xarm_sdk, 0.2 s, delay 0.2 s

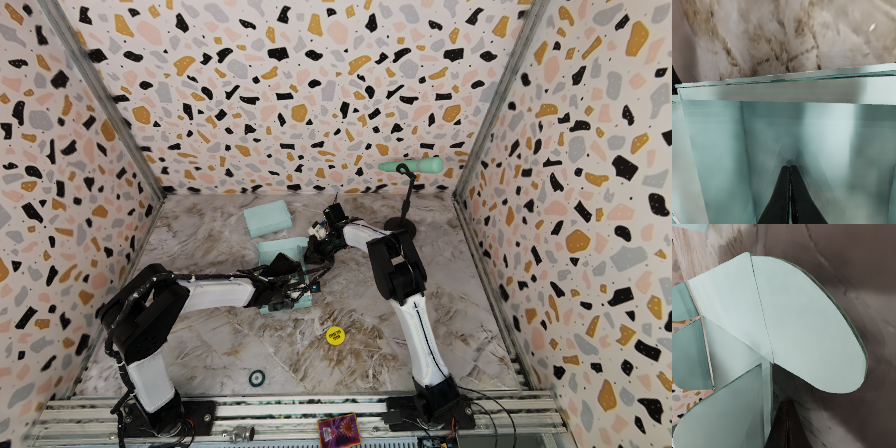R 428 14 25, -5 76 -64, 5 -64 -77, 0. L 321 59 16, 47 -15 -87, -88 -11 -46, 0. Camera -142 -67 858, 66 -3 -75, -2 -100 1
right.set_servo_cartesian([427.9, 14.4, 25.1, -130.0, -0.4, 4.2])
right.set_gripper_position(0)
left.set_servo_cartesian([321.4, 58.6, 16.1, -152.3, -10.5, -88.1])
left.set_gripper_position(0)

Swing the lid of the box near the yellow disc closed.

right.set_servo_cartesian([436.6, 17.2, 74.3, -130.4, -1.7, 3.9])
left.set_servo_cartesian([315.3, 61.4, 6.3, -153.9, -10.0, -88.1])
